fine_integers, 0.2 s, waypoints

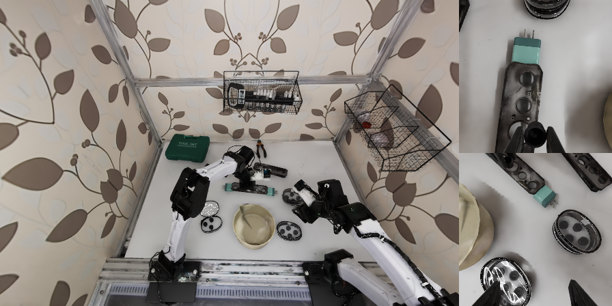R 211 -205 149, 48 36 -80, 60 -80 -1, 61. L 349 -29 77, -2 -45 -89, -100 2 1, 20. Camera -145 48 887, 66 4 -75, 1 -100 -4
21096,-20477,14919,-26581,-8798,-8813,6054,34855,-2857,7746,19369,-19670,4539,1993

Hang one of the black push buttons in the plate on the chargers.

21094,-20476,14919,-26586,-8800,-8793,5986,36096,-3863,6522,19710,-19660,4815,1686
